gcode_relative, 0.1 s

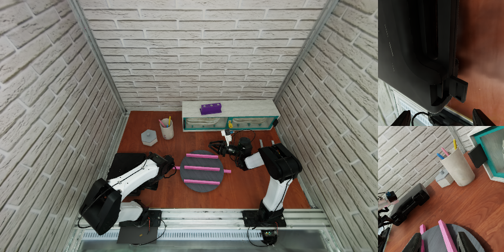R 351 -64 124, 32 95 -5, 75 -29 -59, 36. L 138 307 87, 1 58 -82, -2 -82 -58, 65. Camera -117 65 879, 63 0 -78, 0 -100 0

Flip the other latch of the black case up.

T2 G91 G1 X0.7 Y2.2 Z-6.2 A0.1 B0.0 C0.3 S66.2
